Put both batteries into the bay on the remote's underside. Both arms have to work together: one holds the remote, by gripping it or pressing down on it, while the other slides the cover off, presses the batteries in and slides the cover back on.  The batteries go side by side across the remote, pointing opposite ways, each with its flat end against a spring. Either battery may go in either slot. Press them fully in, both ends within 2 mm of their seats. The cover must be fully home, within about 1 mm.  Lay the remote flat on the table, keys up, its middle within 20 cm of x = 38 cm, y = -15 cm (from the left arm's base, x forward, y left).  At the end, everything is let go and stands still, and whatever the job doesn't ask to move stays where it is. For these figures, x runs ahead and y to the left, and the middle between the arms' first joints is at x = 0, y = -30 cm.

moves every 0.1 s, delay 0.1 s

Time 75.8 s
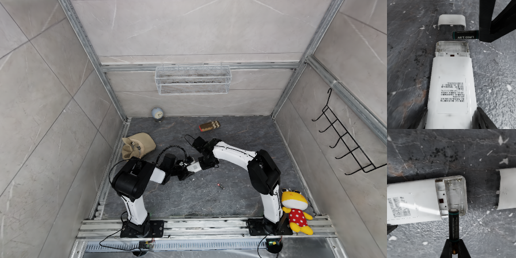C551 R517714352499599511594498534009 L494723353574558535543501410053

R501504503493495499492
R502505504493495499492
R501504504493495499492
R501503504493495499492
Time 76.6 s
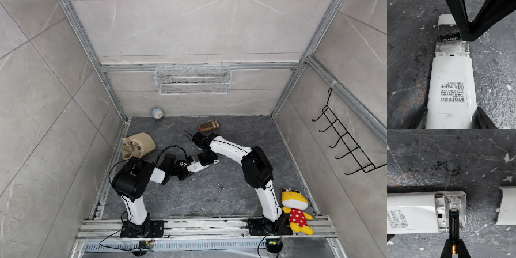C551 R516715357500600503592499540009 L494723353574558535543501410053

R501500497497498500492
R501501497497499500492
R501501498
R501501498
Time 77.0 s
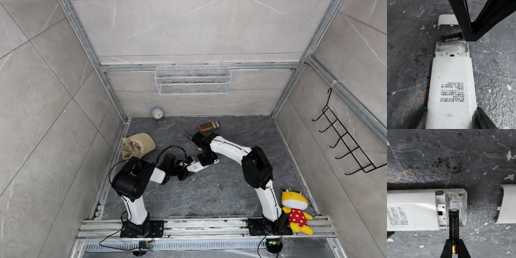C551 R516715356500600502591499541009 L494723353574558535543501410053

R501501498
hold
hold
hold
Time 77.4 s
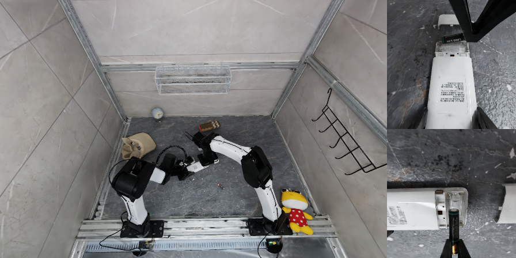C551 R516716356500600500591500541009 L494723353574558535543501410053

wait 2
R499504499502499500492
R497508499504499500492
R498508498504499500492
R498509498504500500492
R497507500504500500492
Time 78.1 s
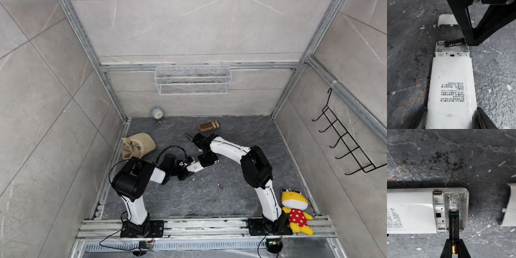C551 R517718355500600500591500541009 L494723353573558535543500410053

R496505500504500500492
R497505500504500500492
R499507500503500500492
R500506499
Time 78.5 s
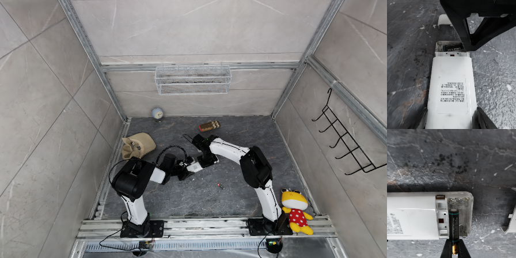C551 R516720356499600502591500542009 L494723353573558535543500410053

R500504500
R499502501
R499502502
R499502503
